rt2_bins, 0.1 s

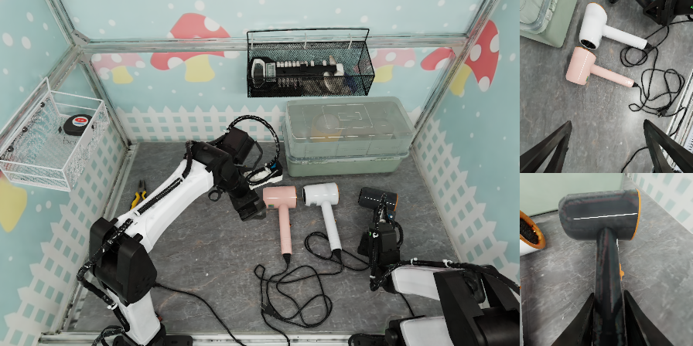R 305 -322 40, 74 -26 -62, -33 -94 1, 32. L 325 48 211, 15 -40 -90, -93 -36 1, 93. Camera -121 32 893, 62 0 -78, 0 -100 0

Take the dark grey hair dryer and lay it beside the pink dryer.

0 121 134 142 128 128 129 255 128 128 128 128 128 128 0
